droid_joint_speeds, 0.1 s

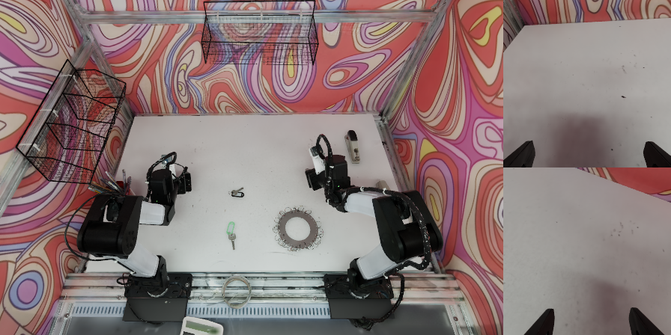R joints 14 88 33 22 1 -11, 387 -211 89, 81 18 -56, 32 -93 17, 60. L joints -4 89 20 42 -11 1, 373 309 78, 88 13 -45, 10 -99 -10, 89. Camera -184 -1 937, 56 2 -83, 1 -100 -2

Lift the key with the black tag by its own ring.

[0.20, 0.12, 0.48, -0.77, -0.23, -0.34, 0.32, 0.00, 0.00, 0.00, 0.00, 0.00, 0.00, 0.00]
